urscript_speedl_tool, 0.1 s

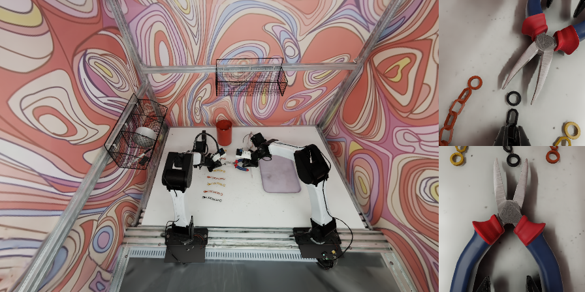R 119 863 550, -57 82 4, 8 1 100, 29. L -31 866 553, 65 71 26, 39 -1 -92, 8. Camera 880, -3 78 63, 100 4 0

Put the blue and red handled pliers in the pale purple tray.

speedl(in_tool([0.068, -0.001, -0.081, -0.07, 0.05, 0.01]), a=5) # right
rq_move(178) # right
speedl(in_tool([0.000, 0.000, 0.000, 0.00, 0.00, 0.00]), a=5) # left
rq_move(239) # left
